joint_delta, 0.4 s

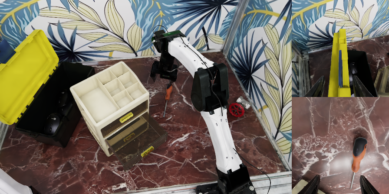R joints 16 139 134 -77 -2 34, 479 -159 89, 9 6 -99, -30 -95 -9, 66. L joints 30 103 116 -59 47 26, 439 418 359, 77 -39 -51, -36 -92 16, 46. Camera -120 -7 774, 60 -8 -80, -13 -99 0

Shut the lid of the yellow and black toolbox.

R500515518486501500501 L481493446559483479500
